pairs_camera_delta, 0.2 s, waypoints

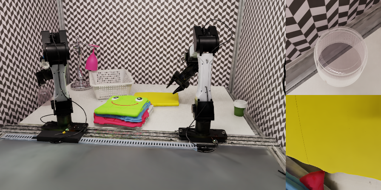R 158 -32 1363, -62 62 48, 73 68 5, 40. L -511 -66 1327, -51 53 67, 67 -24 70, 88. Camera 541, 0 -94 -34

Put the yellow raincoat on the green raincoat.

R: position x=+36 y=-11 z=+34 rotation rx=+0.2 ry=-6.7 rz=-1.8 grip=-1 | L: position x=+0 y=+0 z=+0 grip=+1
